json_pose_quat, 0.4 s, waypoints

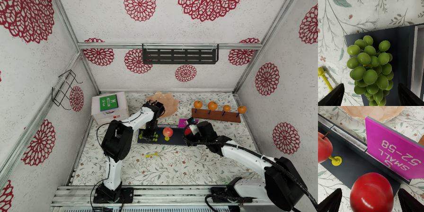R 305 -114 109, 59 37 -71, 53 -85 0, 87. L 327 129 74, 1 10 -99, 98 -21 -1, 81. Camera -115 75 894, 63 -1 -78, 0 -100 0
{"right": {"position": [0.305, -0.114, 0.109], "rotation": [0.103, -0.889, -0.257, -0.364], "gripper": 0.087}, "left": {"position": [0.327, 0.129, 0.074], "rotation": [0.037, -0.776, -0.628, -0.036], "gripper": 0.081}}

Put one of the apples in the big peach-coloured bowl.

{"right": {"position": [0.313, -0.112, 0.102], "rotation": [0.103, -0.889, -0.253, -0.368], "gripper": 0.086}, "left": {"position": [0.333, 0.130, 0.050], "rotation": [0.026, -0.776, -0.628, -0.044], "gripper": 0.080}}
